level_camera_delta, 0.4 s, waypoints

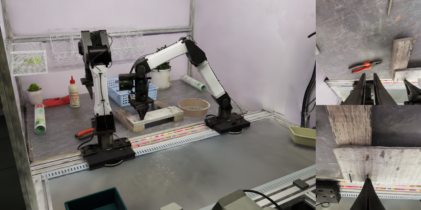R -76 523 1135, 0 100 -1, 85 1 52, 0. L -309 440 1199, 0 100 -1, 91 0 42, 20. Camera 587, 0 38 93, 100 0 0

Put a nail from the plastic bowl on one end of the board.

R503500500502500498499 L500500500
